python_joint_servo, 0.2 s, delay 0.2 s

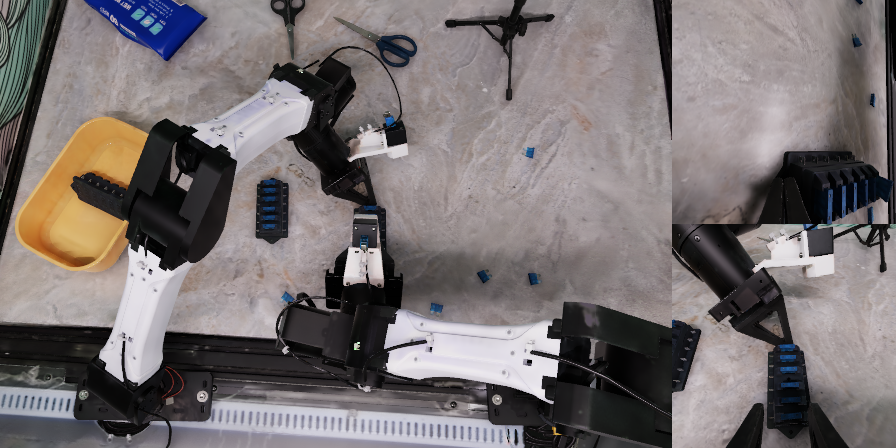R joints 78 99 55 -33 57 73, 204 -25 87, 85 -6 -52, -5 -100 3, 30. L joints -32 139 105 -63 46 44, 306 -31 19, -44 -57 -69, -81 -9 58, 0. Camera -2 -5 845, 31 3 -95, 1 -100 -3
right.servo_j([1.355, 1.729, 0.954, -0.579, 0.995, 1.282])
right.gripper.move(0.030)
left.servo_j([-0.556, 2.419, 1.837, -1.095, 0.805, 0.763])
left.gripper.move(0.000)

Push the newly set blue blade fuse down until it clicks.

right.servo_j([1.231, 1.685, 1.120, -0.870, 0.647, 1.375])
right.gripper.move(0.029)
left.servo_j([-0.553, 2.438, 1.822, -1.082, 0.734, 0.769])
